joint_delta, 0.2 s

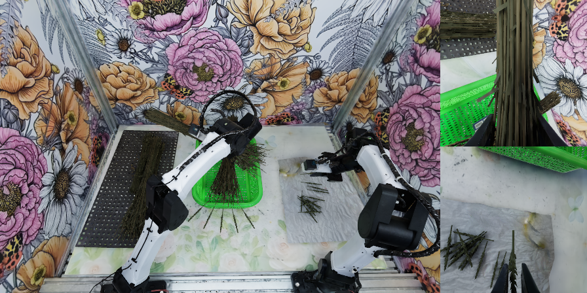R joints -19 94 77 -63 -29 -111, 336 -331 155, 30 42 -86, 94 0 33, 14. L joints -46 131 142 -83 -49 -110, 426 48 250, 69 38 -62, 72 -43 54, 45. Camera -134 60 865, 65 -5 -76, -6 -100 2

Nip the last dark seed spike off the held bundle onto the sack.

R500501498530501512524 L502495491515503499457
